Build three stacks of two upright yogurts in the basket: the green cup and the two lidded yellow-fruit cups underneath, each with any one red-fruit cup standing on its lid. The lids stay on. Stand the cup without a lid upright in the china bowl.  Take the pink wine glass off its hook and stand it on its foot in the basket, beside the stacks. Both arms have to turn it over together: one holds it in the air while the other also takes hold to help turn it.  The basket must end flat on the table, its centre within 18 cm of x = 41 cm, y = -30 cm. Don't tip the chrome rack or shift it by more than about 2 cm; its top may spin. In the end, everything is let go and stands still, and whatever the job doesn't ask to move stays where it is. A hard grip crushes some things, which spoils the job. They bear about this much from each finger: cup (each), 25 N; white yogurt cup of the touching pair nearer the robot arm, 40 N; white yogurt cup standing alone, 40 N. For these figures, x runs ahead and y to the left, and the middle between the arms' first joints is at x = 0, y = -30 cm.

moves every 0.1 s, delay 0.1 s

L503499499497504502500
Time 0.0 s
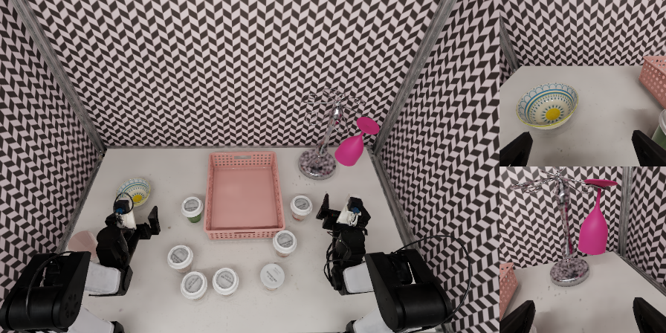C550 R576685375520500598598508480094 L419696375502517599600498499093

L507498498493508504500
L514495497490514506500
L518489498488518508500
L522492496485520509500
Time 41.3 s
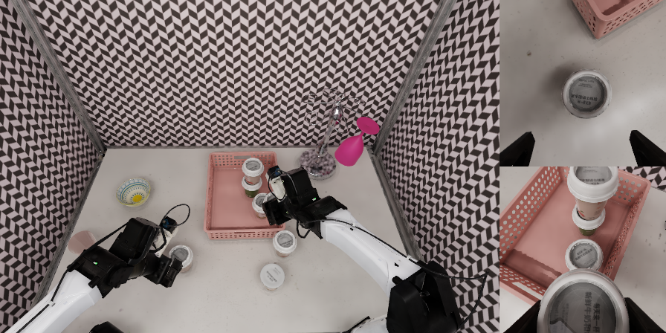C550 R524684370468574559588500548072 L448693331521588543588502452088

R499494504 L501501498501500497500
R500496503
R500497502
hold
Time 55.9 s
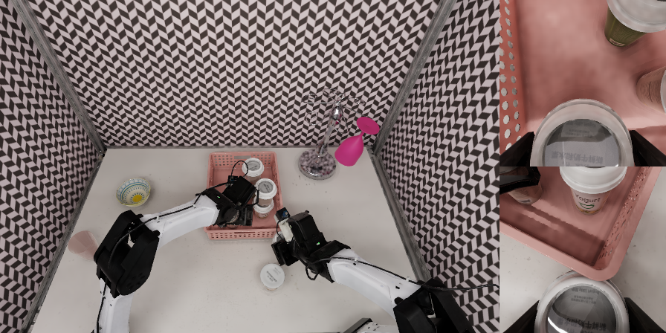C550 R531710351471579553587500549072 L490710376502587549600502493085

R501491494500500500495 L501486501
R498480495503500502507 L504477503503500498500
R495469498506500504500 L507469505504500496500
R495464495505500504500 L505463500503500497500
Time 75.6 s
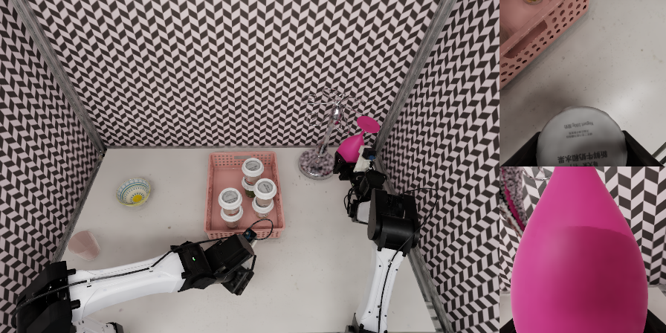C550 R594691429488495599598516513082 L494699329530588538578500438067

R499487499504500499500 L460489520502491499500
R499490499504500499500 L460490519502491499500
R499494500503500499500 L460490519501491499500
R499495500 L461490519501491499500
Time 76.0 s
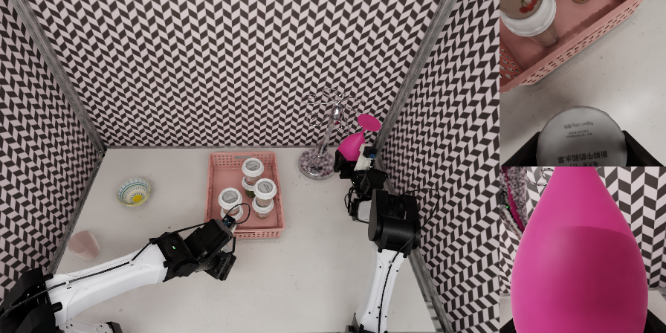C550 R594689429488494599598515513082 L481697337525587542586501448067

R499496500 L461490519501492499500
R500497500 L462491517501492499500
L462491516502492499500
L462492516502492499500
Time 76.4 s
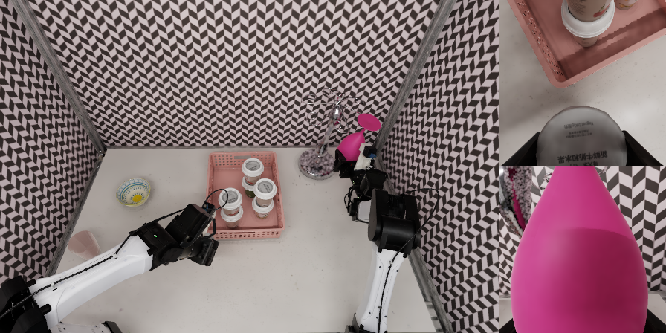C550 R593688429487492599598515514082 L470696344520588544591501458067

L462491516502492499500
L463491517501492499500
R501502500 L464491517501493499500
R501502500 L464490519502493499500
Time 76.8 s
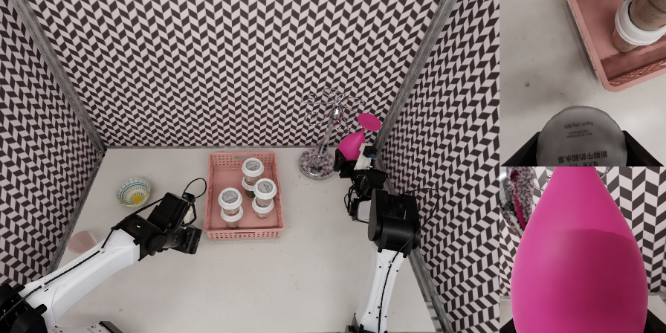C550 R593688429487491599598514514082 L456695351513588545596501471067

R501502500 L465488521503493499500
R501502500 L468486522504493499500
R501502500 L469486524504493499500
L468487526503493499500
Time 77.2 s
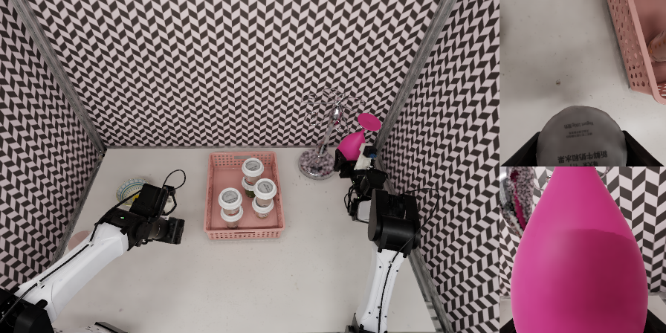C550 R593688429487491599598514514082 L445695356508588546598501480067

R501502500 L468489526503493499500
L468489526503494499500
L469489526504494499500
L468489528504494499500
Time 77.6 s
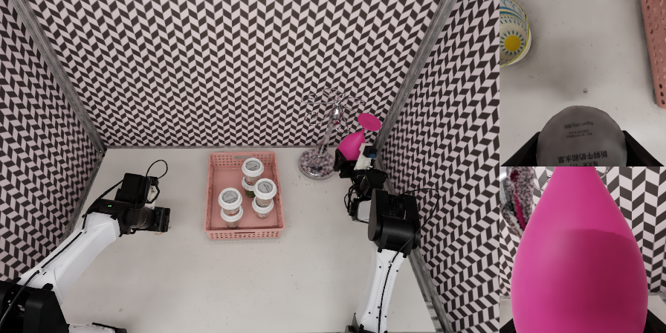C550 R593688429487491599598514514082 L433694363503589546600501491067

L467489529504494499500
L468489530505494499500
L468489530505494499500
L471489528505494500500
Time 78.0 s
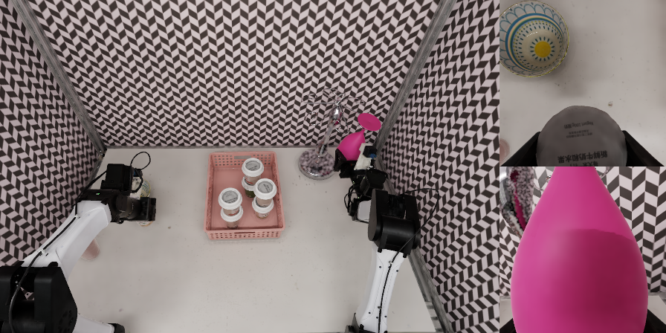C550 R593688429487491599598514514082 L419695371498589545600501502067

L474489527506495500500
L478489524506496500500
L486489518506498500500
L489488517506498500500
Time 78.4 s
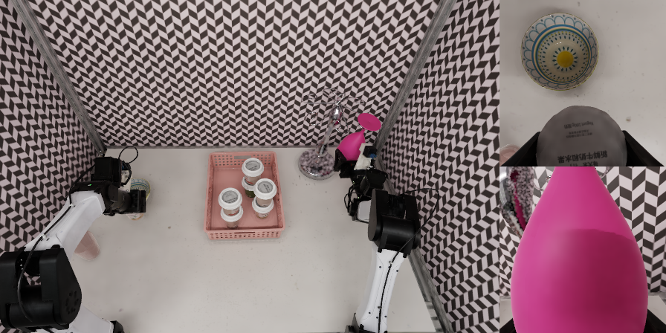C550 R593688429487491599598514514082 L412695376496589545600501508067

L490488516506499500500
L489488517506498500500
L489488516505498500500
L490488515505498500500
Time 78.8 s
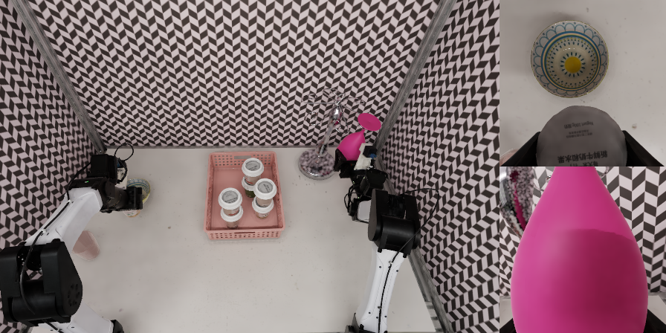C550 R593688429487491599598514514082 L409695379495589545599501511067

L491488514505498500500
L491489512505498500500
L491490511504498500500
L494490510504499500500
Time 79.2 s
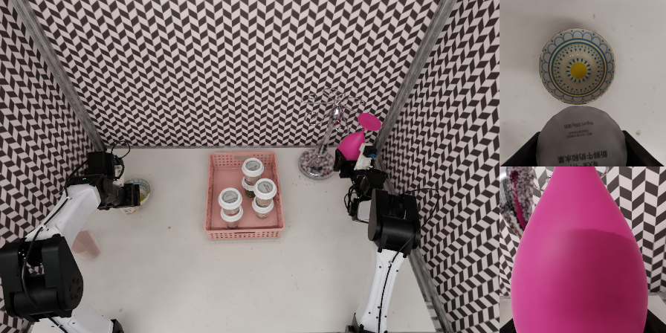C550 R593688429487491599598514514082 L406695381494589546599501513067

L496490509504499500500
L498490507504500500500
L498490506504500500500
L498490506504500500500
L498490506504500500500
L498491506504500500500
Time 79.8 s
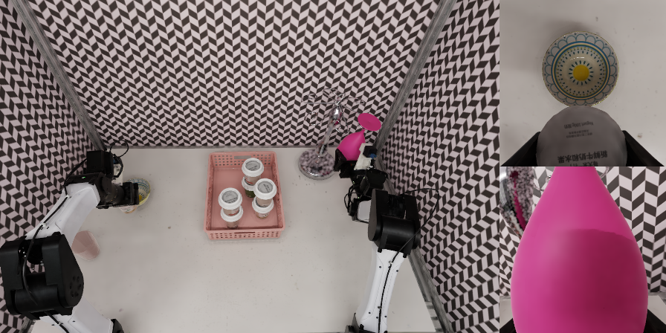C550 R593688429487491599598514514082 L406694382493588546599500513067

L499492505504500500500
L500494503
L500495502
L500496501
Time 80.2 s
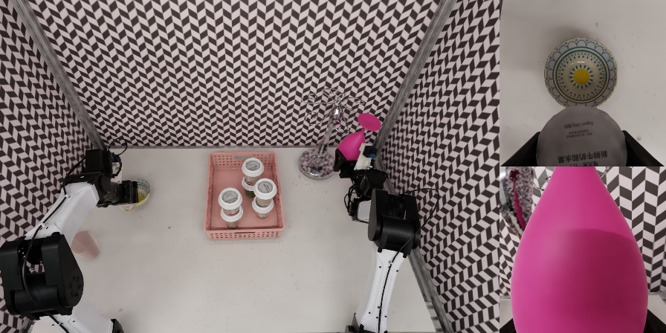C550 R593688429487491599598515514082 L405693383493588548599500513067

L500497500
L500497500
L500498499
L500498498
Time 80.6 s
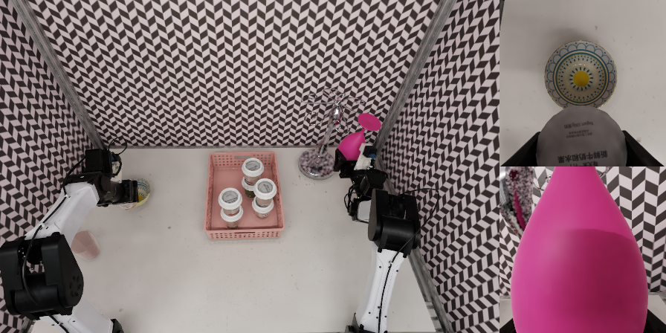C550 R593688429487491599598515514082 L405693384493587549599500513067

L500498499
hold
hold
L500502499
L500502499
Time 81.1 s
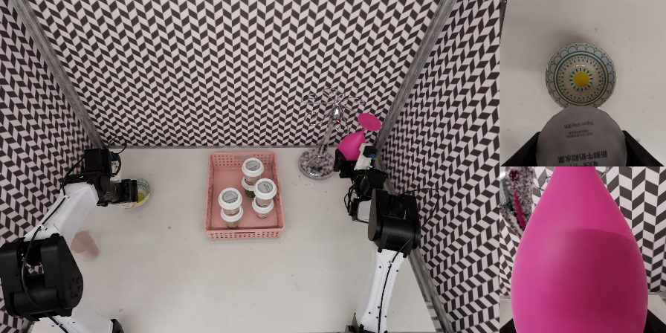C550 R593688429487491599598515514082 L405692384493587550599500513067

hold
L500502499
L500502499
hold
L500502499
R504500504 L499501508
R507500507 L497501518
R508501509 L495503532
R508503509499499499500 L494506543
R508505508 L495517539
R506504508497499498500 L496524531496500500500
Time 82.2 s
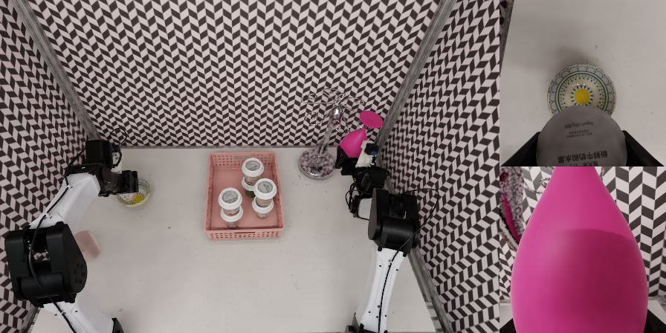C550 R596687432489491599598514513082 L404692395493585552599500513067

R503503508497498498500 L497530519496500500500
R500503508498498497500 L498530515
R499503506498498497500 L499526511
R498505505498498497500 L500525508
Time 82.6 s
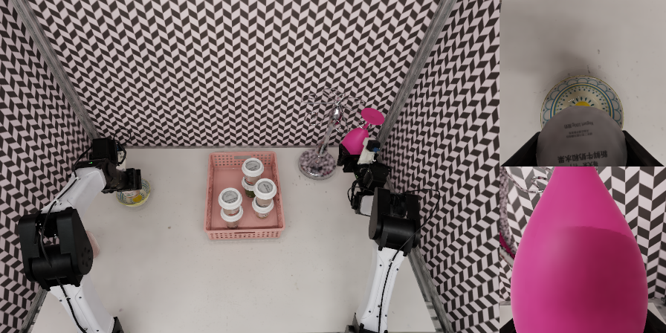C550 R597686434489492599598513512082 L403698399493586550599500513067

R497505504497498497500 L500528505
R496503504498498497500 L501529503
R495502503498498497500 L500528502
R495501503499498497500 L501524502
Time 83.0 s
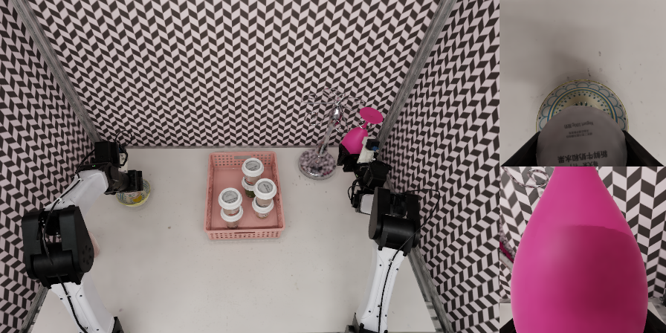C550 R598687435489495599599512512082 L403702400493586551599500513067

R496499502 L501523502
R497498502 L500524502
R497497501 L501526501497500499500
R497497501 L501525500497500499500
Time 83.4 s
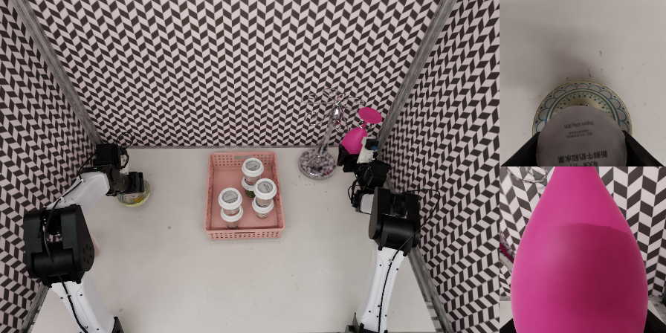C550 R598688435489496599599511511082 L403704400493585552599500513067

R497497501 L501521500497500499500
R497498501 L500518500497500500500
R498498500 L500516501497500500500
L500517500496500500500
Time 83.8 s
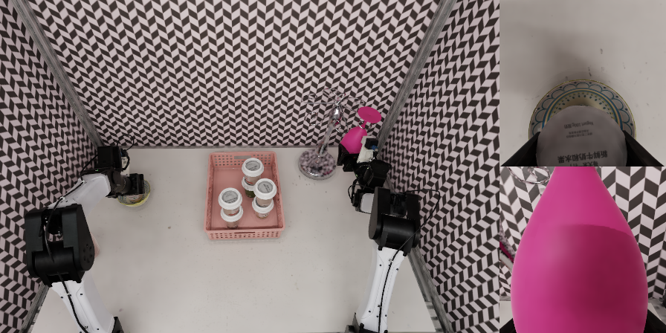C550 R597687435488495599599510513082 L403705400493585552599500513067

L500517499496500499500
L501515499496500499500
L500507500
hold
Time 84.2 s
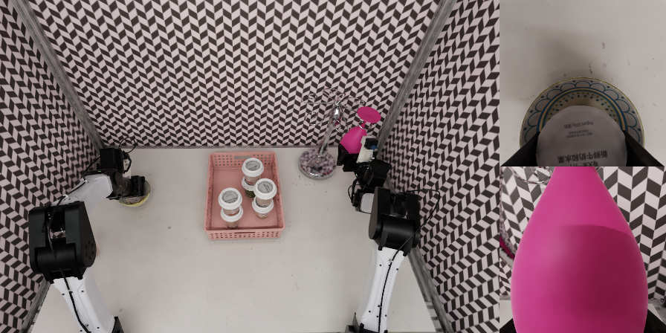C550 R597687435487495599599509513082 L403709400493587549599500513067

hold
hold
L500501499499500500514
L500501499499500500511
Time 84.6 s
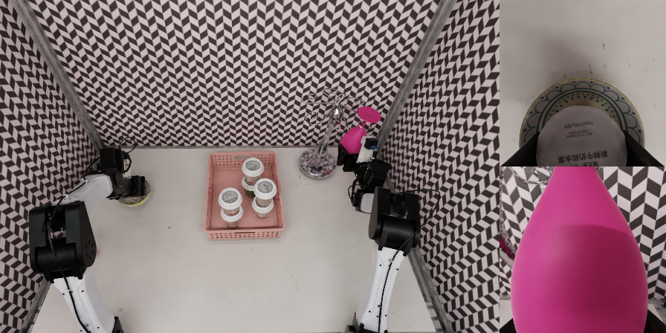C550 R597687435487495599599509513082 L403709400493587549599500513072

R500500500 L500500499499500500506
hold
R498499501499500499500 L499485505502500501500
R497498502498500497500 L499471510505500501500
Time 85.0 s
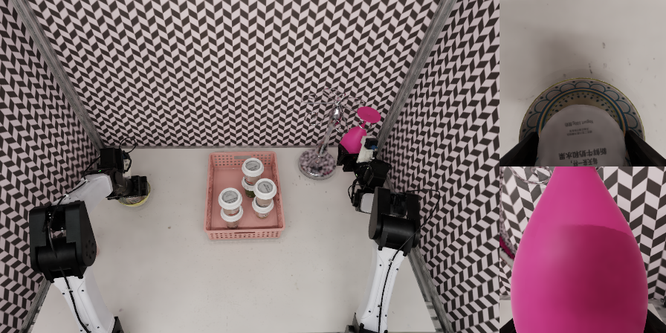C550 R597687435487496599599509513082 L403709400493587549599500513079

R496498502497500496500 L498464513506500501500
R494494502497500495500 L503459505505503500500
R492489502498500494500 L507456494504505499500
R490489501497500494500 L509457487502507499500
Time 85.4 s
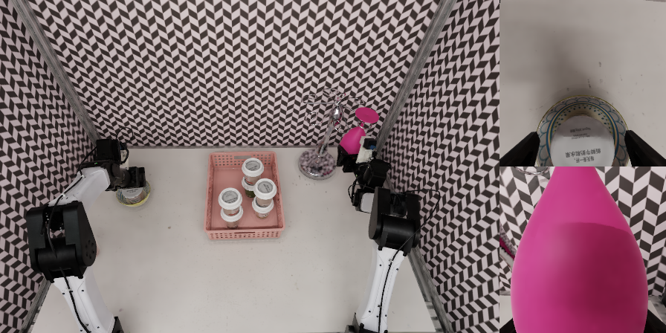C550 R597689435488499599599507513082 L403701404493585553599500512079

R488489499497499494500 L514450481505509498500
R486490498497499495500 L518446478508512498500
R486490497498499495500 L523447474510513498500
R484492492498499496500 L527455470510516498500
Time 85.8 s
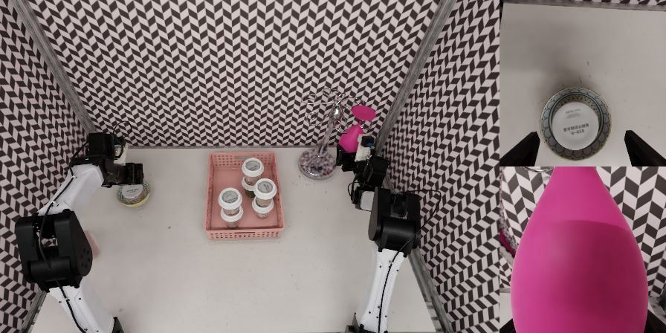C550 R595687436487502599599503513082 L407687399500582557600498503079

R482493487498500497500 L530465468510517497500
R485494488 L525478476507514497500
R485495486 L527481477509515497500
R486496483 L530480478511517497500
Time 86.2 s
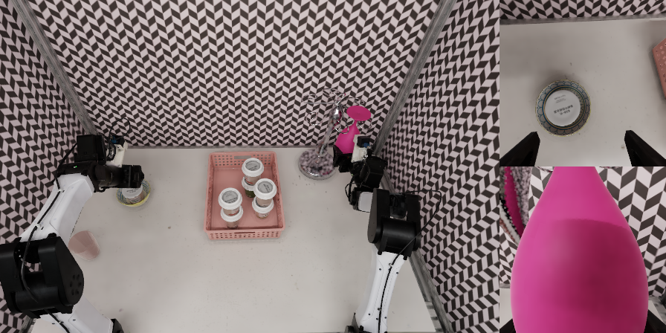C550 R591687433487503599599501513082 L412679392510578562599495490079

R488497477 L535481472514520497500
R489497475 L537477473518522497500
R495495474 L539478474520523497500
R498493474503500499500 L540480476520523496500
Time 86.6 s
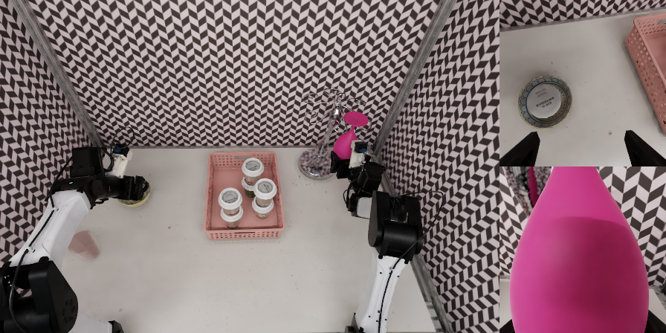C550 R589689426487506599599502513082 L420677382523571566596493473079

R500492481503500499500 L531483486516518497500
R500492489503500499500 L529483488515516497500
R500492494 L527484488514514498500
R501492494 L528486484513513498500
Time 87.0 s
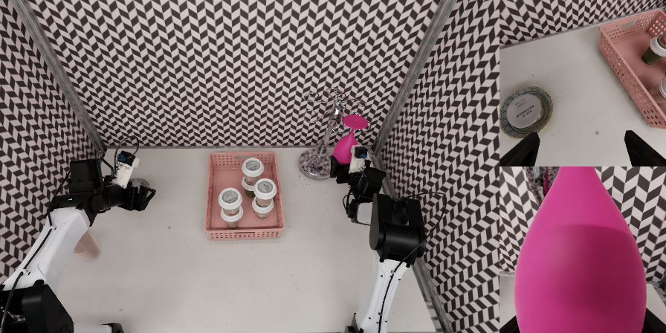C550 R588689423487505599599501513082 L427675377535564568591494459079

R501492494 L523485487511510498500
R501492494 L519486490511509499500
R501492496 L517489491510508499500
R501492498 L516492490509508499500
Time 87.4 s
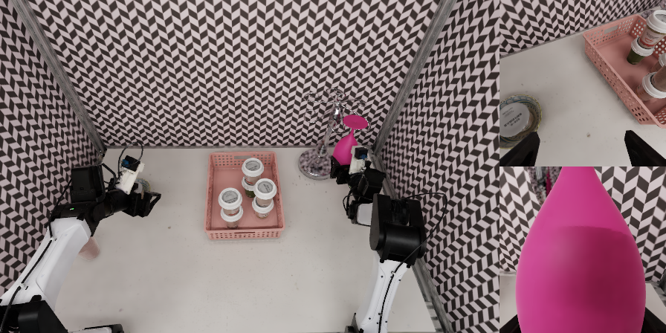C550 R588689422487505599599501513082 L432674374541559569588496452079

R501493499 L516492490508508499500
R501493500 L515491491508507499500
R500495500 L515491491508507498500
R500498500 L515492490508507498500
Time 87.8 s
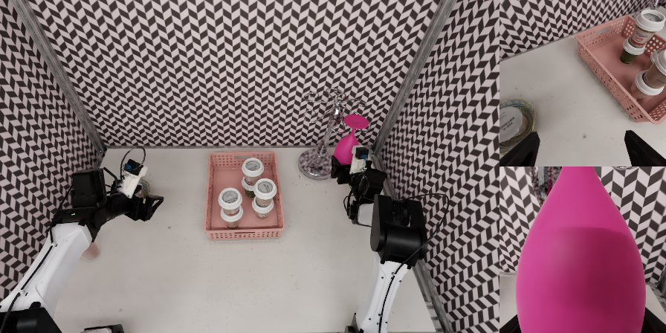C550 R588687422487504599599500513082 L435674372545557569585496448079

L513492492508506499500
L511491494507505499500
L509491496506504499500
L508492496506503499500
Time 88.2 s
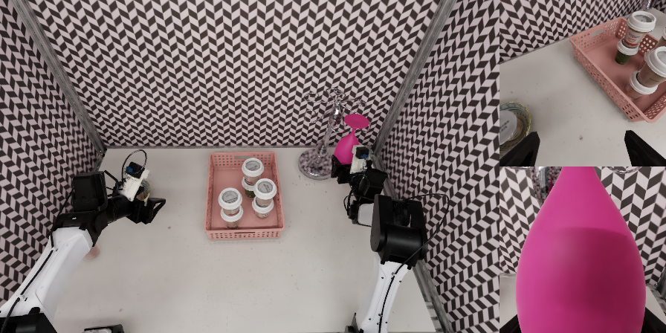C550 R588687422487503599599500513082 L436674371547555569584497446079

L508492496505503499500
L507493496505503500500
L506493497504503500500
L503496499503502500500
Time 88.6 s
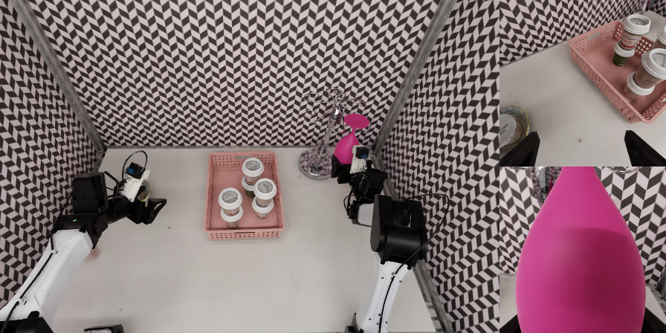C550 R588687422487503599599500513082 L437672370548553570583498444079

L502499499
hold
hold
hold
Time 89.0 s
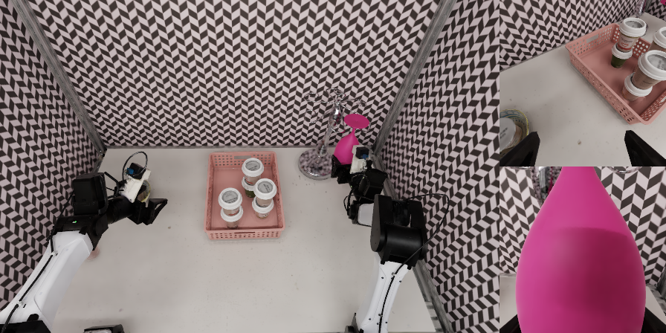C550 R588687422487503599599500513082 L438672370549552570582499443079

hold
R499502488 L501495500504501501514
R499504476 L503489499509503503514
R507506466 L506487497515506505508
R516502465 L509486497519508506500
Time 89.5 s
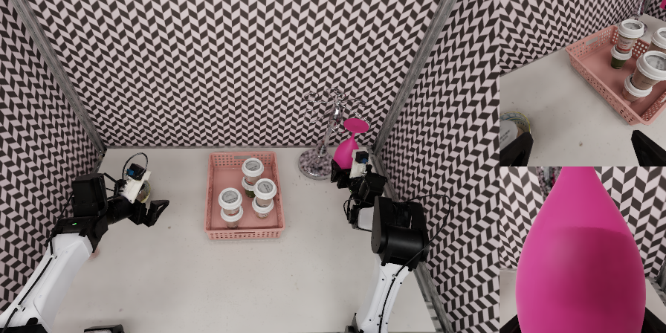C550 R588690415487506599599501513082 L439670369550548572581505441092

R517497466502498501500 L511488497521509507500
R513494467501496502500 L512488499522509507500
R492488470498491504500 L512487499523509507500
R475484473497488507500 L512485499524509507500
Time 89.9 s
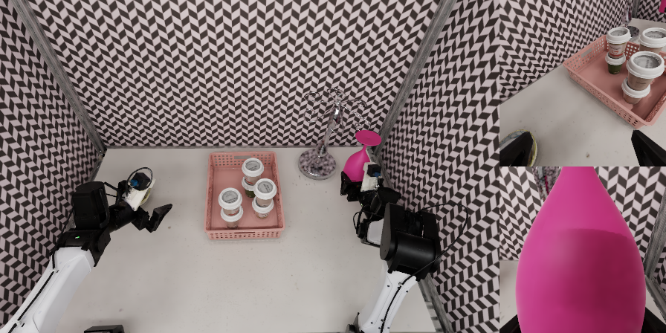C550 R595690404487506599599502512082 L442669367554537575574521436092

R464486476494487508500 L513484499525509508500
R458493477491487510500 L513483498525509508500
R457501478489488511500 L514483498525509508500
R458505478487488511500 L514483497525509507500
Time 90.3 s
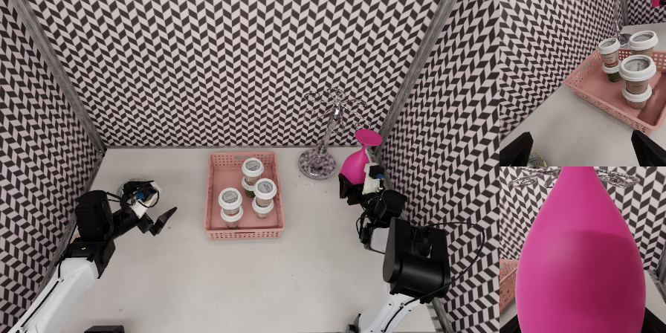C550 R584681396476505597597508524082 L447666365560525576565541436092

R460506478486488511500 L515484496525509507500
R460504478486488511500 L515484495526509507500
R460504477485488512500 L515483495526509507500
R459506477484487513500 L516482495526509507500
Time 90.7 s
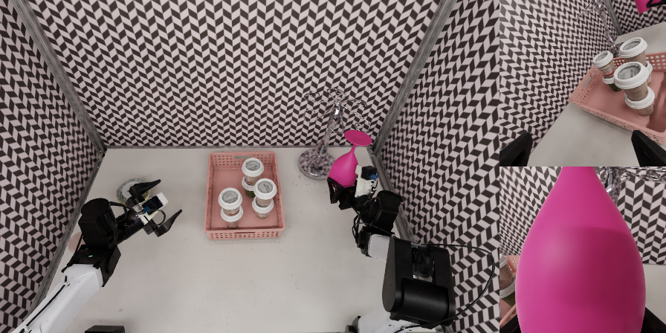C550 R572676389464509593592517534082 L452664363566512574555559441092

R460507476482486513500 L517484495525509507500
R460508475481485514500 L517487495524508508500
R459507474481484514500 L517490495523508508500
R459507474480483515500 L517490494523508507500
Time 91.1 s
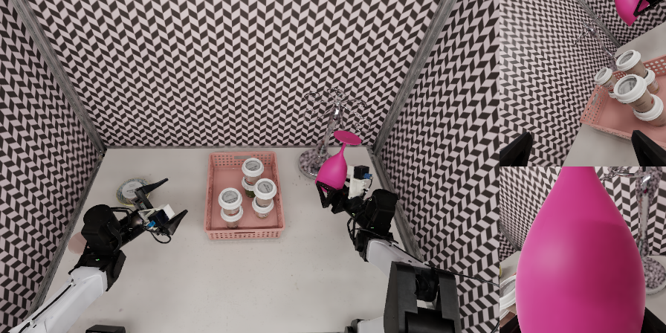C550 R561673382450513586585530544082 L458659360574499568544576453092

R458506474480482515500 L517492494523508507500
R459504474479481516500 L517493494522507507500
R459499474480481516500 L517493494522507507500
R459494474481481515500 L517494495523507507500
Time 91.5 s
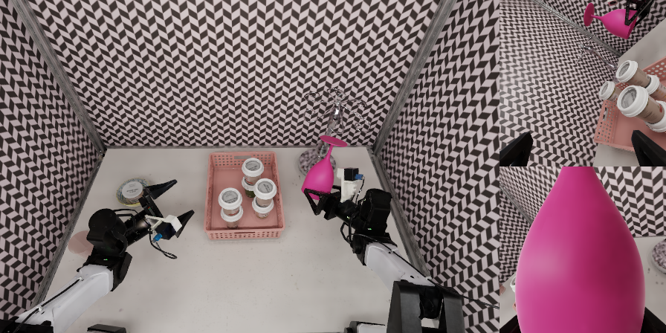C550 R549673374434518573571548552082 L464656357581490558534588468092

R459490474483481515500 L516497496522507507500
R459488474484482514500 L515499496522507507500
R459487475485483514500 L514499495522508507500
R459486476485484513500 L514500496522508507500
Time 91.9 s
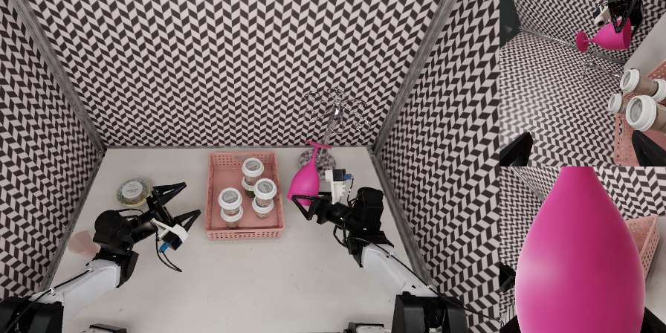C550 R537670366420517558554564555082 L470656355587484547525596486092

R460484477486485512500 L515500496522508507500
R461483477487486511500 L515499497523508506500
R462483478488487510500 L514497498523508506500
R462483479489488510500 L514497500524508506500
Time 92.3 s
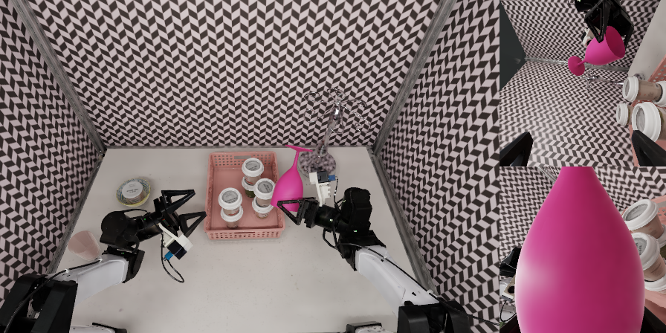C550 R524666358411514544538575554082 L474657353592482534517598504092

R463482480491489510500 L514498499523508506500
R463481481492490509500 L515499500523508506500
R476485488495494507500 L510500501516505504500
R479486491495495506500 L510500503514504504500
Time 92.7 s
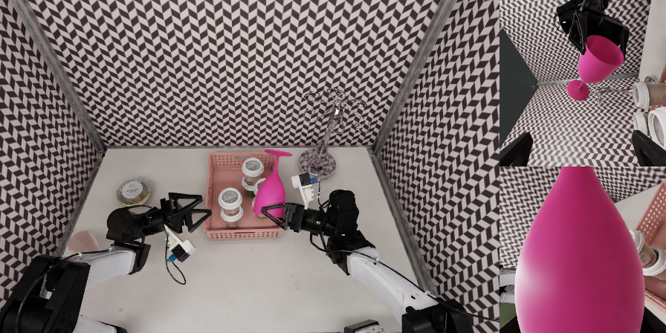C550 R512663350405509530524583551082 L478657351596481521513596526092

R481486493496496505500 L510501504512504504500
R477488491496496505500 L511502505510504504500
R482490495497497504500 L509504507506502503500
R486491498497498503500 L509504508504501503500
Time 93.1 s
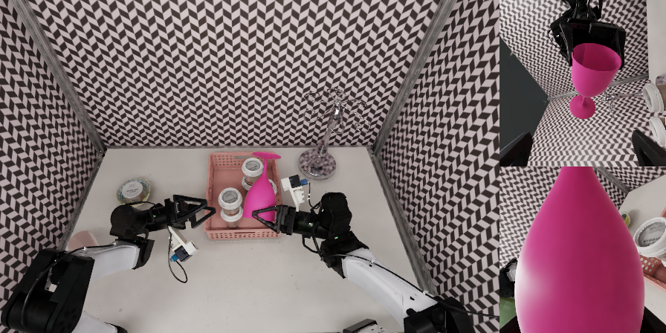C550 R507660346403506525517586549082 L481656349598482513512591539092

R488494500497499503500 L510504509502500502500
R487496500497498503500 L510505511500500502500
R487496501498498503500 L510507512498500502500
R488499502498499502500 L509507513497499502500
